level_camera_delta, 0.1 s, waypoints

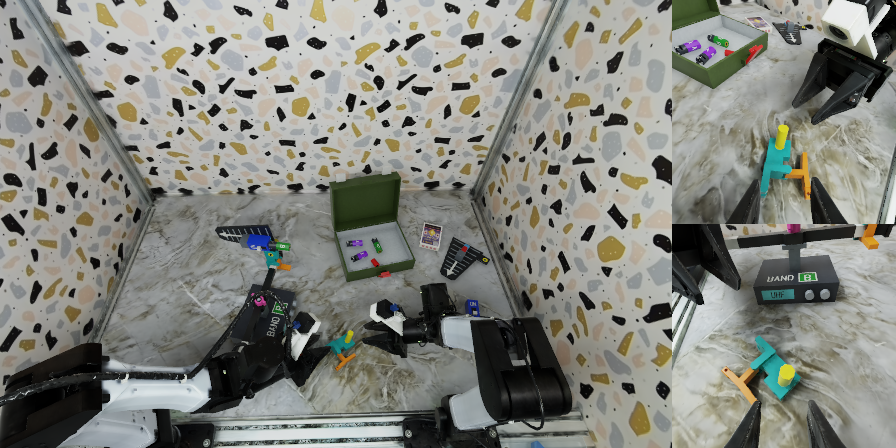R 80 815 332, -91 41 10, 15 9 98, 33. L -37 771 288, 72 45 53, 65 -16 -75, 32. Camera 884, 0 77 64, 100 0 0

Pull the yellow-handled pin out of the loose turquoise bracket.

R500500500500499499501 L482539497500507520499
